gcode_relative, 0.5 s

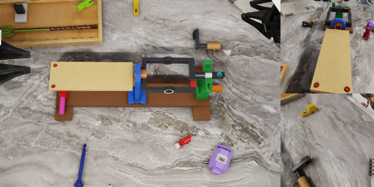R 468 -270 147, 50 69 -53, 82 -57 3, 36. L 321 215 165, 13 -96 -26, -99 -14 1, 28. Camera -4 -6 834, 36 -2 -93, 1 -100 3

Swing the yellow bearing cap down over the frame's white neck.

T1 G91 G1 X21.4 Y40.5 Z-0.7 A1.0 B6.9 C-3.1 S37.0
T2 G91 G1 X0.0 Y0.0 Z0.0 A0.0 B0.0 C0.0 S27.9
